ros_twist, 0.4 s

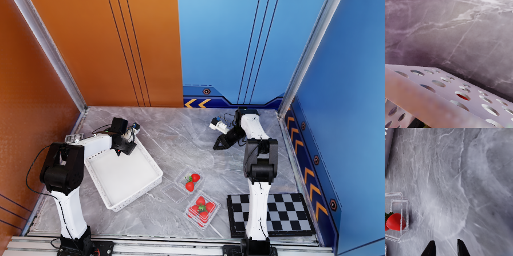R 438 -196 80, -6 63 -77, 72 -51 -47, 23. L 469 246 26, 47 1 -88, -44 -86 -25, 50. Camera -141 -108 920, 64 3 -77, 3 -100 -1

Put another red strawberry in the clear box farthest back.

right_twist: {linear: {x: 0.000, y: 0.000, z: 0.000}, angular: {x: 0.00, y: 0.00, z: 0.00}}
right_gripper: {position: 0.022}
left_twist: {linear: {x: 0.000, y: 0.000, z: 0.000}, angular: {x: 0.00, y: 0.00, z: 0.00}}
left_gripper: {position: 0.050}
